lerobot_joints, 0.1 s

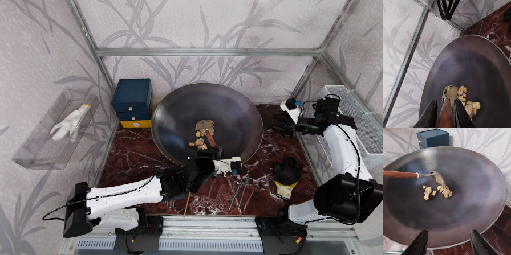R joints -17 86 83 -61 -61 -60, 351 -264 301, 48 76 -44, 84 -54 -1, 50. L joints -70 69 55 -3 -34 50, 211 -29 307, 78 -57 -25, -47 -27 -84, 19. Camera -117 70 881, 60 1 -80, 1 -100 -1
{"right_j1.pos": -16.9, "right_j2.pos": 85.6, "right_j3.pos": 82.9, "right_j4.pos": -60.7, "right_j5.pos": -60.6, "right_j6.pos": -59.5, "right_grip.pos": 57, "left_j1.pos": -70.1, "left_j2.pos": 68.9, "left_j3.pos": 54.9, "left_j4.pos": -2.8, "left_j5.pos": -33.8, "left_j6.pos": 50.3, "left_grip.pos": 22}

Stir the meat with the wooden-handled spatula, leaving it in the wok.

{"right_j1.pos": -16.9, "right_j2.pos": 85.6, "right_j3.pos": 82.9, "right_j4.pos": -60.7, "right_j5.pos": -60.5, "right_j6.pos": -59.5, "right_grip.pos": 57, "left_j1.pos": -70.4, "left_j2.pos": 68.6, "left_j3.pos": 55.6, "left_j4.pos": -4.4, "left_j5.pos": -33.6, "left_j6.pos": 49.6, "left_grip.pos": 0}
